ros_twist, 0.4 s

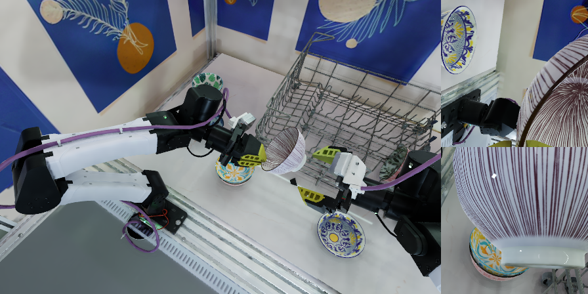R 190 -35 258, 6 96 -28, 95 4 32, 74. L 184 72 231, 20 -94 -28, 16 -25 95, 4. Camera -119 -10 707, 48 31 -82, 54 -84 -1

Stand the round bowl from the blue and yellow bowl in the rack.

right_twist: {linear: {x: 0.005, y: 0.027, z: -0.017}, angular: {x: -0.01, y: 0.01, z: 0.01}}
right_gripper: {position: 0.075}
left_twist: {linear: {x: 0.000, y: 0.000, z: 0.000}, angular: {x: 0.00, y: 0.00, z: 0.00}}
left_gripper: {position: 0.000}
